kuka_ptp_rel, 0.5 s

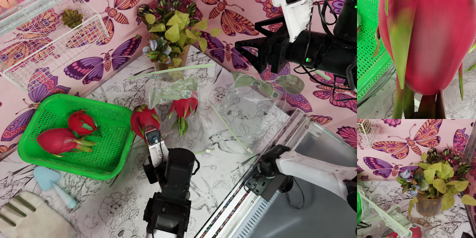R joints -15 58 91 -55 -14 -6, 272 -333 443, 93 1 -36, 1 -100 0, 70. L joints -60 99 73 -18 -29 -23, 307 -54 172, 74 -28 -61, -38 -92 -4, 15. Camera 163 7 749, 27 -29 -92, -73 -69 1

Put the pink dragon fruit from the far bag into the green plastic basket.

L: PTP_REL {A1 14.22, A2 0.67, A3 9.55, A4 -13.40, A5 16.42, A6 14.90}
L: GRIP(0.0)
